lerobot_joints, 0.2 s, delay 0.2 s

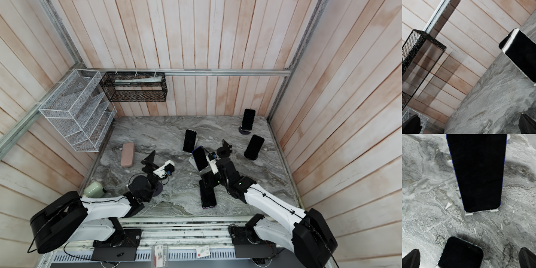R joints 36 62 33 -12 1 6, 259 -116 125, 61 44 -66, 51 -85 -10, 93. L joints -47 75 15 61 -35 53, 300 121 195, 98 -22 1, -13 -60 -79, 93. Camera -128 -63 888, 64 -1 -77, -2 -100 0
{"right_j1.pos": 36.4, "right_j2.pos": 61.7, "right_j3.pos": 32.5, "right_j4.pos": -11.8, "right_j5.pos": 1.0, "right_j6.pos": 6.4, "right_grip.pos": 99, "left_j1.pos": -46.5, "left_j2.pos": 75.0, "left_j3.pos": 14.9, "left_j4.pos": 61.1, "left_j5.pos": -34.9, "left_j6.pos": 52.7, "left_grip.pos": 100}

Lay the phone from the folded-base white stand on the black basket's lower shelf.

{"right_j1.pos": 34.5, "right_j2.pos": 59.6, "right_j3.pos": 24.5, "right_j4.pos": 9.4, "right_j5.pos": 1.3, "right_j6.pos": -0.5, "right_grip.pos": 100, "left_j1.pos": -46.5, "left_j2.pos": 75.0, "left_j3.pos": 14.9, "left_j4.pos": 61.1, "left_j5.pos": -34.9, "left_j6.pos": 52.7, "left_grip.pos": 100}
